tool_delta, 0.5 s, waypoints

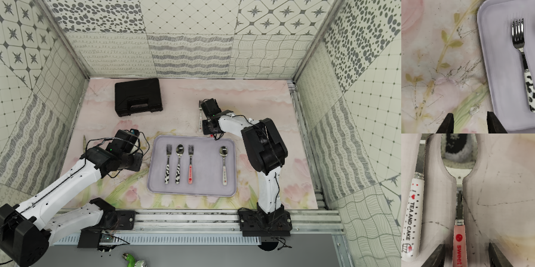R 73 914 530, -4 92 40, 99 -1 12, 45. L -245 820 330, 9 91 40, 98 0 -22, 34. Camera 929, 2 88 48, 100 -2 0

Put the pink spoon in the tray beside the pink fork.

R503497502502500499501 L500500500500500500499
